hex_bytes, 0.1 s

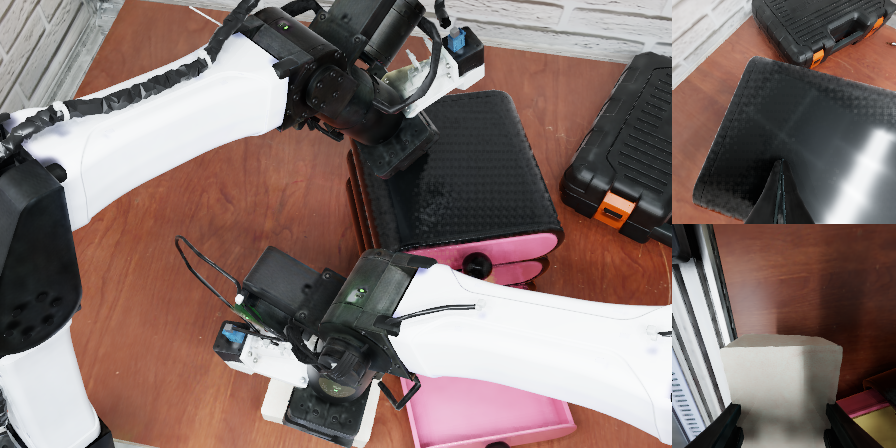R -7 687 224, -16 99 5, 27 -1 96, 58. L 93 566 459, 56 79 27, 44 0 -90, 0. Camera 766, 1 84 54, 100 -1 0

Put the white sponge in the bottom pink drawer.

7898387978018137A4CF0800800800807806805FFF
